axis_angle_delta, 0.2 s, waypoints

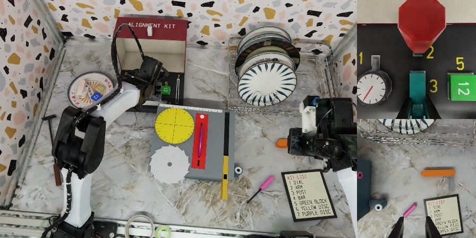R 273 -290 223, 42 0 -91, 0 -100 0, 27. L 498 161 50, 50 2 -87, 3 -100 0, 18. Camera -7 22 887, 43 2 -90, 8 -100 1

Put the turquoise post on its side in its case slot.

right position: 0.0 0.0 0.0; rotation: 0.86 0.14 0.49 0.1; gripper: 2.7
left position: -0.1 0.0 -0.5; rotation: 0.37 0.93 0.02 0.8; gripper: 0.0
